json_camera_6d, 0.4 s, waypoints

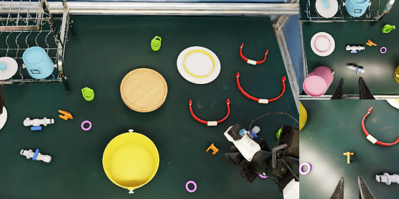R 233 152 800, -47 -6 88, 71 -62 33, 24. L -366 8 673, -6 10 99, 100 0 6, 24. Camera 866, 5 -43 -90
{"right": {"position": [0.233, 0.152, 0.800], "rotation": [-0.528, -0.778, -0.340, 0.706, -0.625, 0.334], "gripper": 0.024}, "left": {"position": [-0.366, 0.008, 0.673], "rotation": [-0.010, -0.994, 0.104, 0.998, -0.004, 0.059], "gripper": 0.024}}

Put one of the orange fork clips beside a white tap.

{"right": {"position": [0.226, 0.158, 0.810], "rotation": [-0.516, -0.776, -0.363, 0.699, -0.626, 0.345], "gripper": 0.024}, "left": {"position": [-0.366, 0.008, 0.673], "rotation": [-0.013, -0.996, 0.093, 0.999, -0.008, 0.053], "gripper": 0.024}}
